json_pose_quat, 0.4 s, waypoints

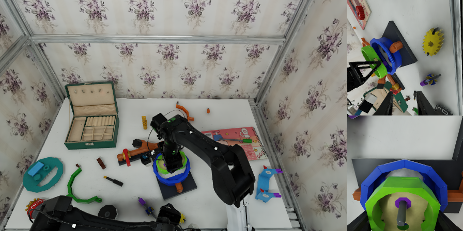R 285 -54 98, -3 9 -100, 94 35 0, 77. L 83 -56 131, 69 -7 -72, -67 31 -68, 32. Camera -113 -62 867, 65 -1 -76, 0 -100 2
{"right": {"position": [0.285, -0.054, 0.098], "rotation": [0.039, -0.570, -0.820, -0.026], "gripper": 0.077}, "left": {"position": [0.083, -0.056, 0.131], "rotation": [0.282, -0.533, 0.758, -0.248], "gripper": 0.032}}

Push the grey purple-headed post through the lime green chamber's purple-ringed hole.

{"right": {"position": [0.287, -0.056, 0.082], "rotation": [0.037, -0.570, -0.820, -0.026], "gripper": 0.036}, "left": {"position": [0.084, -0.057, 0.131], "rotation": [0.278, -0.535, 0.758, -0.248]}}
